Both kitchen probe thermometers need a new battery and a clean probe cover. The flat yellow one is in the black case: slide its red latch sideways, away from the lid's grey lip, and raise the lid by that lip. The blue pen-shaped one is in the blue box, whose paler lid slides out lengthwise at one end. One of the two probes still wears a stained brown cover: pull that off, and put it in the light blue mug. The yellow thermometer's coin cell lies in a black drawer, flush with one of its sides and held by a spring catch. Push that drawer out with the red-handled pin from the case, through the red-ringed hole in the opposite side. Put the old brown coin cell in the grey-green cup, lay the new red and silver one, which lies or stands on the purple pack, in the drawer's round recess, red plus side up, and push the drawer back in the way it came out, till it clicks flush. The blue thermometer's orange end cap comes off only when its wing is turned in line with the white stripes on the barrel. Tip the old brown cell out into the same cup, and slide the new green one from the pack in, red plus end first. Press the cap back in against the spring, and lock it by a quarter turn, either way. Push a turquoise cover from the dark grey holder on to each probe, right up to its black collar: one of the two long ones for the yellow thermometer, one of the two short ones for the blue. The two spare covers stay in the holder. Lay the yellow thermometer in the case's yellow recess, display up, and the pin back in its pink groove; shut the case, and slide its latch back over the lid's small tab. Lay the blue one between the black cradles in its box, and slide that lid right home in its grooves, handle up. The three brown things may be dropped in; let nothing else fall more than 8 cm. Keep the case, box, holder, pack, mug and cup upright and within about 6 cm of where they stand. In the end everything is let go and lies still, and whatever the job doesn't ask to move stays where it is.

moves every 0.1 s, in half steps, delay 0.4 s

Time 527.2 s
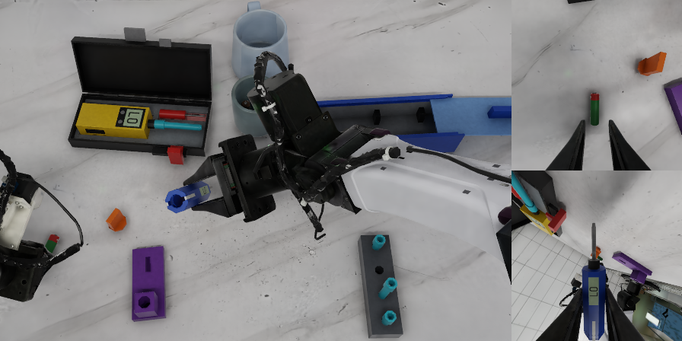C562 R478653321416555499531545416028 L418672303511587548597500478031

L503468530525508501500
L500474524521506501500
L499478521517504503500
L499478521517504503500
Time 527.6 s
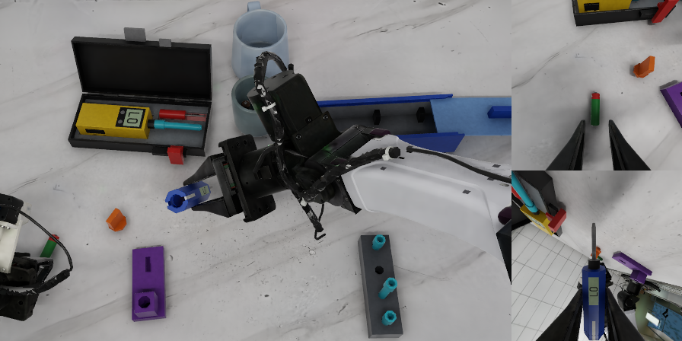C562 R478653321416555499531545416028 L418674303516575564598498478031

L498478519517504503500
L498478519515504504500
L498480519514504502500
L499482516514504502500
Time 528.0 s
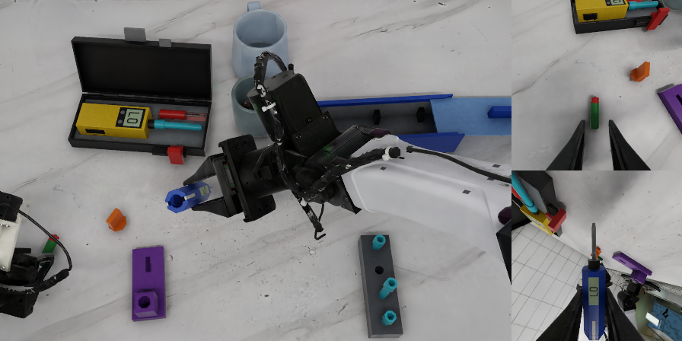C562 R478653321416555499531545416028 L418673304517573566597498477031

L499486512510502502500
L501492506507502501500
L500496504
hold
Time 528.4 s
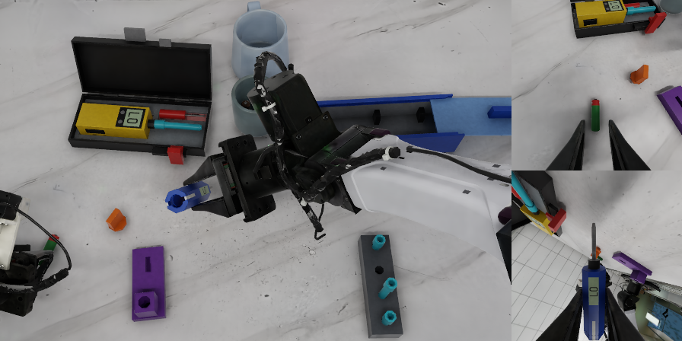C562 R478653321416555499531545416028 L418672306517571568597500476031

hold
L501504497
L498504496
L499504498
